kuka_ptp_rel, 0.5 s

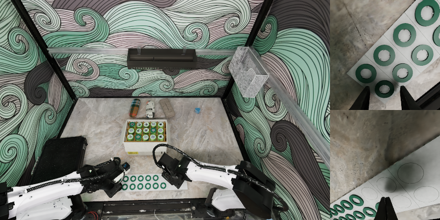R joints 56 77 35 -35 1 96, 132 -111 28, 14 18 -97, -62 -75 -23, 0. L joints -55 62 25 -40 -2 -11, 108 154 27, 15 -17 -97, -70 -71 2, 40. Camera -117 -58 865, 65 -4 -76, -3 -100 2

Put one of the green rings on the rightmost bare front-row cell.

R: PTP_REL {A1 0.17, A2 1.27, A3 -1.43, A4 -1.07, A5 -0.13, A6 0.20}
L: PTP_REL {A1 0.02, A2 0.04, A3 -0.08, A4 0.38, A5 0.04, A6 0.02}
L: GRIP(39.8)
